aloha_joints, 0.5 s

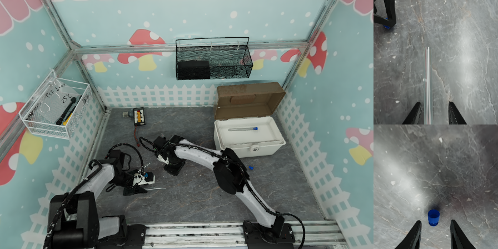R joints 56 139 119 -69 0 -2, 274 83 30, 1 1 -100, 83 -55 0, 32. L joints 3 76 37 -54 34 94, 180 223 61, -1 -56 -83, -100 -2 2, 34. Camera -108 29 884, 62 0 -78, -1 -100 -1
[0.058, 1.323, 0.642, -0.941, 0.590, 1.639, 0.37, 0.969, 2.424, 2.078, -1.203, -0.005, -0.038, 0.35]

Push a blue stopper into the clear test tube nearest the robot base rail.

[-0.036, 1.408, 0.559, -0.679, 0.600, 1.481, 0.36, 0.976, 2.471, 2.110, -1.182, -0.005, 0.003, 0.36]
